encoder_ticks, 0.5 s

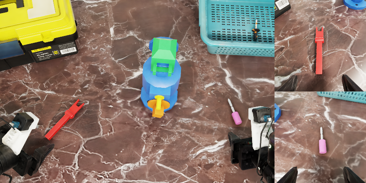R joints 9 45 7 -2 -1 -1, 246 -261 55, 75 14 -65, 18 -98 0, 75. L joints 14 59 13 -6 39 39, 241 254 53, 61 -49 -62, -63 -78 0, 75. Camera 7 -2 857, 41 1 -91, 0 -100 -1
2154,2558,2130,2028,2040,2042,75,2207,2717,2191,1980,2487,2496,75

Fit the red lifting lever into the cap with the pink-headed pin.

2108,2816,2135,2283,1987,1993,36,2117,2874,2168,2225,2425,2411,34
